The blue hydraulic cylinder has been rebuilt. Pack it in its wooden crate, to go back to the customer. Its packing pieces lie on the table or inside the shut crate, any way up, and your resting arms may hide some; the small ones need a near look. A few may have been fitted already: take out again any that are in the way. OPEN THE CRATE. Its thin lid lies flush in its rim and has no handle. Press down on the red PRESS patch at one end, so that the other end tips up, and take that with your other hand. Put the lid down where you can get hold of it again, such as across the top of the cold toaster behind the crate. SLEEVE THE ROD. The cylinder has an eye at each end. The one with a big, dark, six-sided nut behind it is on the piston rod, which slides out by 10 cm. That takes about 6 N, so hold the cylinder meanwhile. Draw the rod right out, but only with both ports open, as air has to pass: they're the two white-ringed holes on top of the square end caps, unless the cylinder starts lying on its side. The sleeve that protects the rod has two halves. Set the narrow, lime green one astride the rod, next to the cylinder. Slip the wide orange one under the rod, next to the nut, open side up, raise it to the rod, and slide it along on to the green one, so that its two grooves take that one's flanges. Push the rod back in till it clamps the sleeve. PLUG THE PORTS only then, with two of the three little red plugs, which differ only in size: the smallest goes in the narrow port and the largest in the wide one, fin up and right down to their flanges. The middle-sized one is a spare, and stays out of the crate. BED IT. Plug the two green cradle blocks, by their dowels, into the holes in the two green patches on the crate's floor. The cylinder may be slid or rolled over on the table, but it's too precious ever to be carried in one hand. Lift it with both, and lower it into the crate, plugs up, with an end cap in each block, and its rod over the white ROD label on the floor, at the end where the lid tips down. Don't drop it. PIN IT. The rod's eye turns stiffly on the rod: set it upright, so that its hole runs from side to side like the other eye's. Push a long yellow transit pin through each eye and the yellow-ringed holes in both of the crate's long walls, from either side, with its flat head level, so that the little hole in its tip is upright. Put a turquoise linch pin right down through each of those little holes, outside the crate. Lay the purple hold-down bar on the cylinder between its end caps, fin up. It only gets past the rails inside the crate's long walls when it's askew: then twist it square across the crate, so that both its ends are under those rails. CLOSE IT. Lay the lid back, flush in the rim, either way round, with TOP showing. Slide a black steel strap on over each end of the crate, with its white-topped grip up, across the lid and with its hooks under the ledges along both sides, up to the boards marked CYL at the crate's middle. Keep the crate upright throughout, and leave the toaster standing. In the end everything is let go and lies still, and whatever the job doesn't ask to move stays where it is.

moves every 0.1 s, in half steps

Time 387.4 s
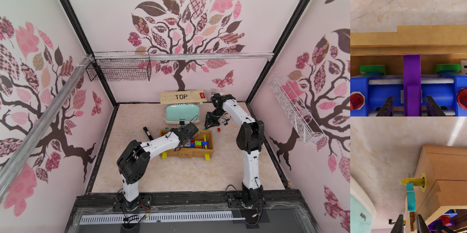C550 R551693386461592491510494401016 L510698364501588548600501497038

L505496504
L505496504
L505498504
R505484488508486496500 L500482497
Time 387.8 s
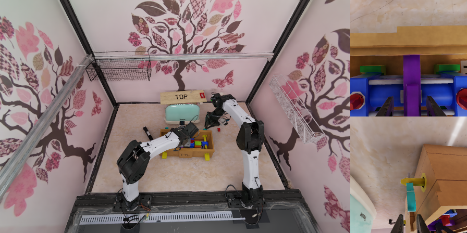C550 R551693386461592491511494401016 L510698364501588548600500497038

R509468474516472493500 L498466490500498500500
R514454462522462490500 L490438487498496499500
R515438458527456489500 L484414484497494497500
R510444469522464492500 L482424485498494496500
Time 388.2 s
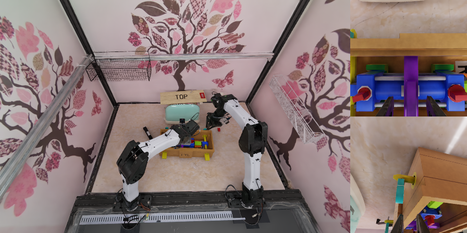C550 R552688381466594493526502403016 L510691364501588548600500498038

R512456471519466493500 L467422499500490494500
R515468473516466490500 L454428511498486493500
R516470469516464490500 L447424526496480492500
R514462468519464490500 L442420529497478487500
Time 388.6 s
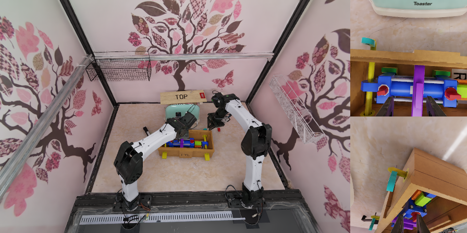C550 R554685377471596494540506409016 L505680368499587549600497506038

R514460468521464491500 L441424524496478486500
R514460468521464491500 L443432518496480486500
R512470476515472494500 L458450507496486489500
R515472476516470493500 L461452512497484482500
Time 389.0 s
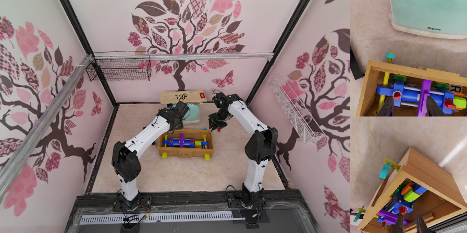C550 R555680372475597497554511416016 L497670374498587549598492518038

R517472470516464490500 L459452521496482473500
R516474472516468490500 L464454522499482473500
R517466467520462488500 L469456531504480464500
R521466463522456487500 L479466532503480459500
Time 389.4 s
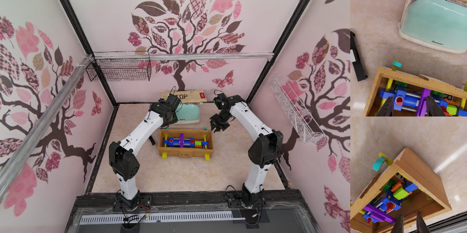C550 R558677367480598499567513427016 L490666379502587549594481529038

R526468457523452485500 L485462542507480448500
R529468456524448484500 L485452555513480443500
R532472456524446484500 L494444560519484440500
R531476460523446482500 L500442560523486438500
